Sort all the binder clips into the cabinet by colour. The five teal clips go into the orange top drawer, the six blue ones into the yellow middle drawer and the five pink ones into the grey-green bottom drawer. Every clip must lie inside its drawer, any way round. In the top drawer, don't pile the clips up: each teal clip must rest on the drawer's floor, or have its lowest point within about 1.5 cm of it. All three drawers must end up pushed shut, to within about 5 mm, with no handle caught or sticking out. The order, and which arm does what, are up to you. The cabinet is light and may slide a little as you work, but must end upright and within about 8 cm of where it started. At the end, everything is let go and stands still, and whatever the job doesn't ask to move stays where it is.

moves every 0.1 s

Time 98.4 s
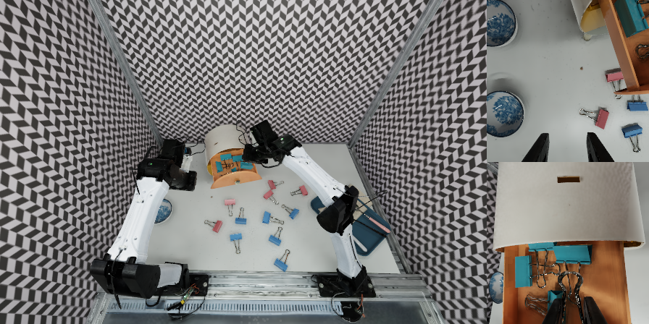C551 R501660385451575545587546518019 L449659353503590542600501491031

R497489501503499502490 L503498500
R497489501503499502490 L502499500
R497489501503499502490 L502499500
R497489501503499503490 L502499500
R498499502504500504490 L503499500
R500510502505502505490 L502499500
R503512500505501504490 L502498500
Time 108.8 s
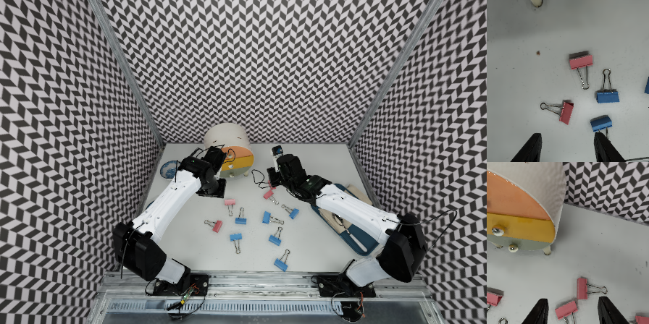C551 R532663374473556578594496535043 L475675350506597524599497487044

R525499478494490499500 L518531499492495504505
R525502476493488499500 L519531499492495504505
R533506472492487498500 L526536498490496504500
R525503477494490499500 L519530499492497504500
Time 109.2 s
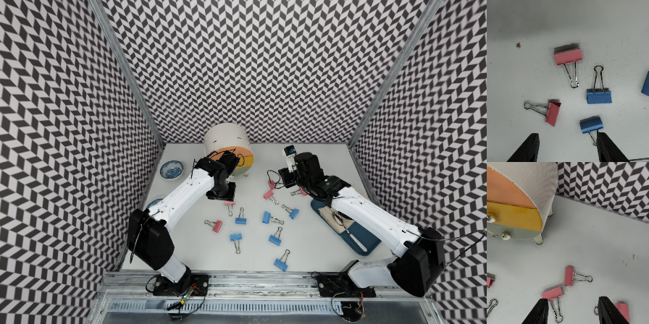C551 R543661371471559575592495539043 L482684349503599516599498489048

R523502475494489500500 L520527500493496503505
R523504474493487500500 L524525500493496502500
R531507471491486499500 L531530499491496502500
R523505475493489500500 L523526498492497502500
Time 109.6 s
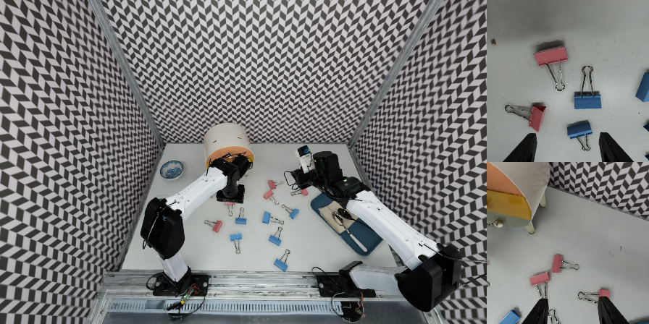C551 R555659368469562572590495543043 L490690349502599510599499490052

R519504473493487500500 L519528497492497502500
R520507471493486500500 L518528497493497502500
R529507470492486500500 L522533497492497502500
R520506474493488501500 L516530496493498502500
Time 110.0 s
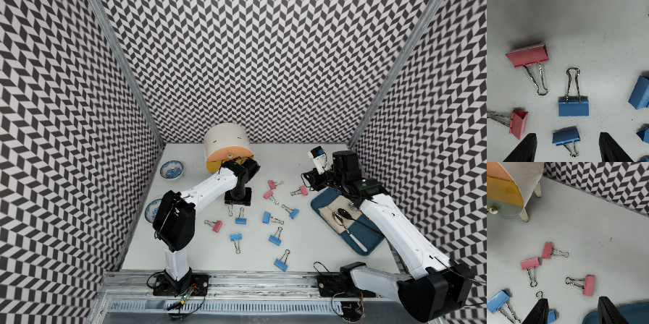C551 R566659365467565569588495547043 L497697348501600505600499491052

R516505472493486502500 L508530497495498502500
R517504471493485502500 L501530498497498502500
R523500471494485502500 L499534497497498502500
R514496474496487503500 L496535494496498504500
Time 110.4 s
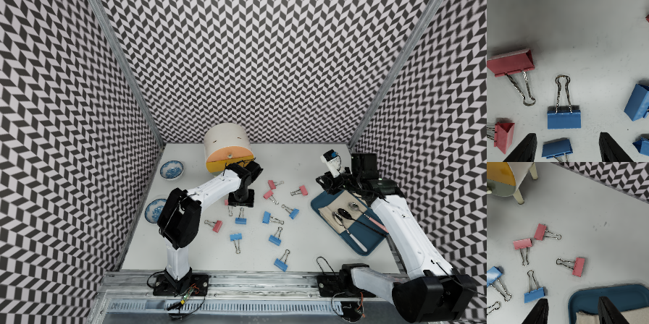C551 R577661361465570563586497551043 L499702349503600505600497492052

R505492475497486504500 L495528494496498504500
R502493477498486504500 L496520495496499504500
R503493478498487505500 L495517494496499504500
R503494481498489505500 L494516493496499504500
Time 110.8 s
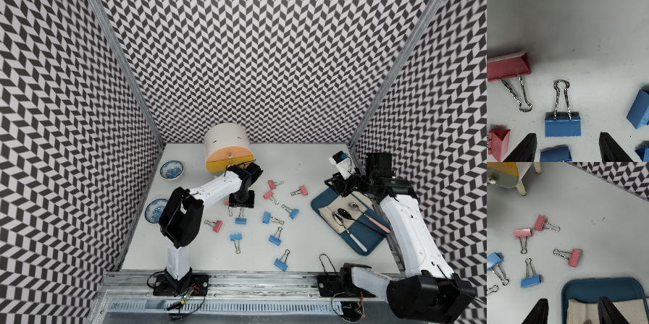C551 R583659357462571560583497556043 L500704350503600505600497492052

R498496482497490505500 L494516492495499504500
R495497484497490505500 L493516492495499504500
R494498485497491505500 L493516492495499505500
R495498486497492506500 L493516492495499505500
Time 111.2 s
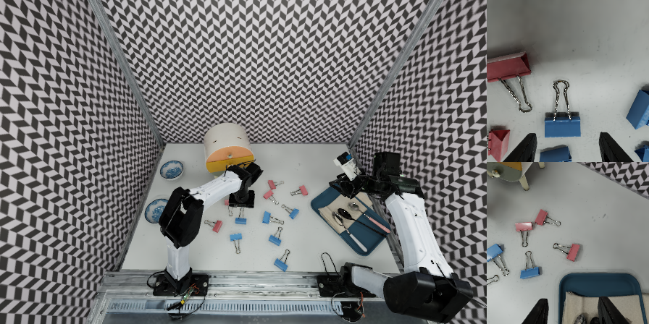C551 R586659355460572557580497560043 L500704350503600505600497492052

R495497487497493506500 L493516492495499505500
R495497487498493506500 L493516492495499504500
R492497488498493506500 L493516492495499504500
R489497489498494506500 L494514492496499504500
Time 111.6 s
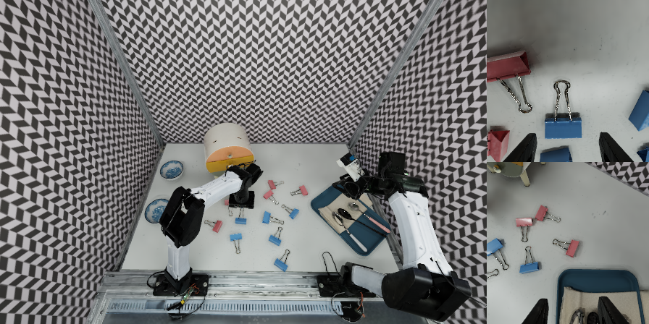C551 R589659354459572556579498561043 L500706350503600504600498492052

R487497491499495506500 L494512493496499504500
R487497492499495506500 L494511494497499503500
R488497492499496506500 L495511493496499503500
R488497492499496506500 L495511493496499503500
R487497492499496507500 L495511493497500503500
R487497492499496507500 L494511494497500504500
R488497492499496507500 L494511493497500503500
R488497492499496506500 L495510493496500503500
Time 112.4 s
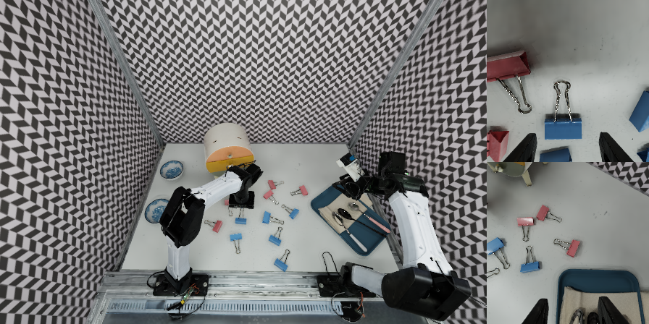C551 R588659354458572555578498562043 L500706350503600504600498493052

R488497492499496506500 L495510493496500503500
R488497492499496506500 L495510494496500503500
R488497492498496506500 L495510494497500503500
R488497492499496506500 L495510494497500503500
R488497492499496506500 L495509494497500503500
R488497492499496506500 L494510494497500503500
R488497492499496506500 L494510494497500503500
R488497492499496506500 L495510493496500503500
R488497492499496506500 L494510493496500503500
R488497492499496506500 L494509493497500503500
R489497492499497506500 L494509493496500504500
R492498494499498504500 L494510493496500504500
